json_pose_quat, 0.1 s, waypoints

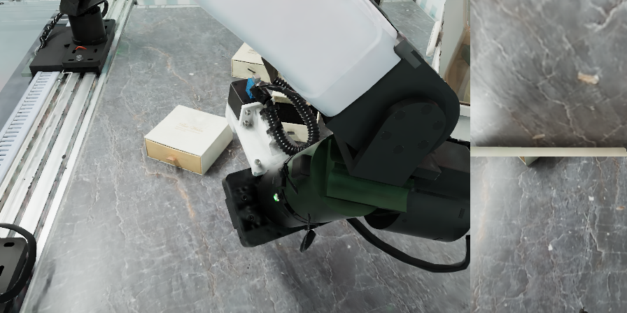R 284 -203 53, -26 58 -77, 93 37 -3, 25. L 389 100 23, -2 1 -100, 96 -28 -2, 79. Camera 247 -517 388, 4 77 -64, 100 -6 -1
{"right": {"position": [0.284, -0.203, 0.053], "rotation": [0.288, -0.534, -0.775, -0.179], "gripper": 0.025}, "left": {"position": [0.389, 0.100, 0.023], "rotation": [0.009, -0.800, -0.600, 0.006], "gripper": 0.079}}

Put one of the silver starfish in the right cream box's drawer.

{"right": {"position": [0.315, -0.185, 0.060], "rotation": [0.265, -0.607, -0.718, -0.215], "gripper": 0.026}, "left": {"position": [0.390, 0.099, 0.023], "rotation": [0.008, -0.799, -0.601, 0.004], "gripper": 0.077}}
